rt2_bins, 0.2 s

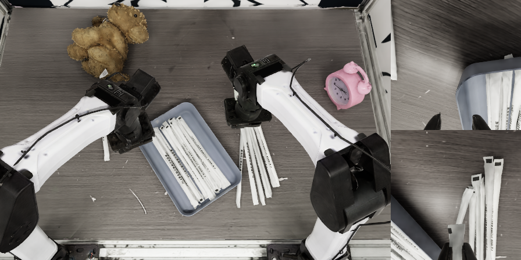R 327 -150 87, -2 -1 -100, 11 -99 0, 8. L 279 122 68, -3 1 -100, 40 -91 -2, 27. Camera 52 -29 843, 32 0 -95, 0 -100 0

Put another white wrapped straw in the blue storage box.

0 128 128 128 128 128 128 238 141 146 126 128 128 121 175
